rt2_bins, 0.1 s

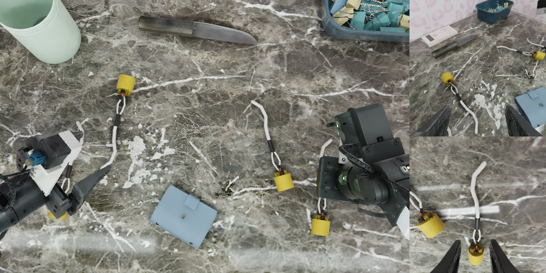R 256 -238 73, 4 0 -100, -15 -99 -1, 35. L 297 167 157, 55 -68 -49, -77 -64 1, 67. Camera 225 4 768, 16 -2 -99, -1 -100 2

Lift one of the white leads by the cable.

0 128 128 128 128 128 129 159 128 128 128 128 129 128 72
